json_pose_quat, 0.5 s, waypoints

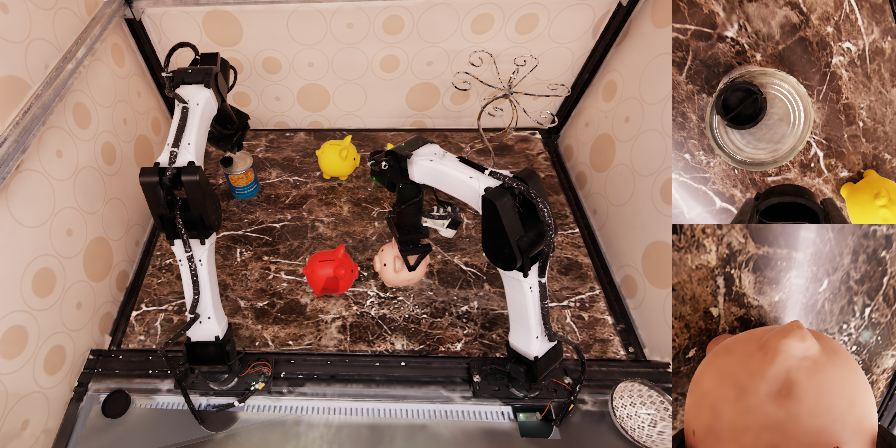R 252 -81 88, -35 -3 -93, -92 -16 35, 90. L 497 326 187, 33 2 -94, 82 -50 27, 33. Camera -186 43 841, 56 4 -82, 3 -100 -3
{"right": {"position": [0.252, -0.081, 0.088], "rotation": [0.126, 0.752, -0.634, -0.129], "gripper": 0.090}, "left": {"position": [0.497, 0.326, 0.187], "rotation": [0.074, 0.854, 0.493, 0.150], "gripper": 0.033}}

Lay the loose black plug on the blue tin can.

{"right": {"position": [0.245, -0.087, 0.091], "rotation": [0.146, 0.747, -0.636, -0.131], "gripper": 0.079}, "left": {"gripper": 0.023}}
